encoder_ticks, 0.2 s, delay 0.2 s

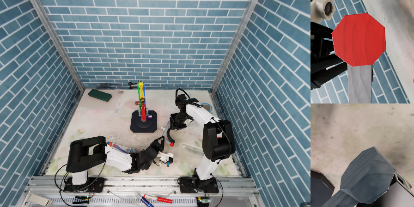R joints 13 97 73 -61 -19 81, 299 -178 106, 0 33 -94, -92 -37 -13, 14. L joints -77 109 44 50 -45 100, 216 -111 126, 84 -51 -19, 4 40 -92, 12. Camera -151 -63 861, 65 -1 -76, 0 -100 1
2199,3153,2877,1354,1834,2968,14,1173,3292,2554,2613,1539,3190,12

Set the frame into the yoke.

2201,3146,2867,1356,1834,2971,0,1169,3293,2555,2613,1537,3190,0
